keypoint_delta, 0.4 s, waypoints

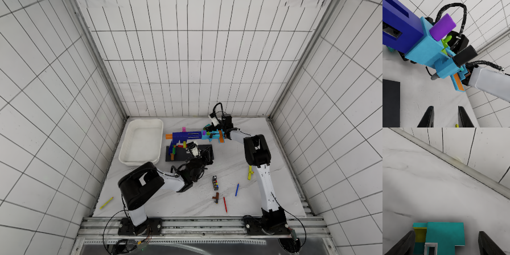R 136 858 746, -57 52 64, 75 1 66, 67. L 96 714 453, 48 10 87, 61 -75 -25, 22. Camera 893, 0 76 65, 100 0 0

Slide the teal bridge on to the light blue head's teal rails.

R496507502497498498504498504 L500500500497504501502497499
